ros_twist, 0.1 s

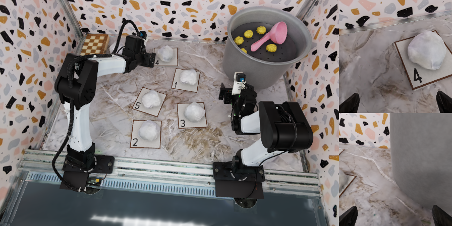R 365 -293 105, 96 2 -27, 4 -100 8, 92. L 530 124 91, 77 -18 -62, -23 -97 -1, 92. Camera -169 -36 844, 45 2 -89, 5 -100 0

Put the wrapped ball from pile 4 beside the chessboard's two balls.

right_twist: {linear: {x: 0.000, y: 0.000, z: 0.000}, angular: {x: 0.00, y: 0.00, z: 0.00}}
right_gripper: {position: 0.092}
left_twist: {linear: {x: 0.086, y: -0.107, z: -0.015}, angular: {x: 0.01, y: 0.06, z: -0.21}}
left_gripper: {position: 0.092}
